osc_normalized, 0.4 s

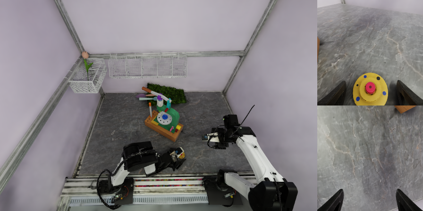R 221 -283 131, 30 18 -94, 95 -2 30, 76. L 169 -90 15, 47 -80 -37, -86 -51 0, 74. Camera -113 59 888, 63 -1 -78, -2 -100 0

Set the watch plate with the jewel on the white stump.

[0.000, 0.000, 0.000, 0.000, 0.000, 0.000, -0.66, -0.001, -0.001, -0.001, -0.002, 0.010, 0.001, -0.50]
